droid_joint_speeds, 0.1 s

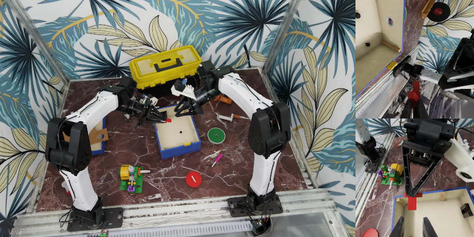R joints 20 110 98 -67 -58 -64, 323 -34 221, -20 83 -51, 97 11 -21, 25. L joints -20 109 87 -54 67 -35, 310 27 197, -25 -89 -38, 25 -44 86, 9. Camera -139 -7 882, 55 -3 -84, -8 -100 -1

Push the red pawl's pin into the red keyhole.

[-0.02, 0.04, 0.07, -0.11, 0.00, -0.08, 0.74, 0.00, 0.00, 0.00, 0.00, 0.00, 0.00, 1.00]
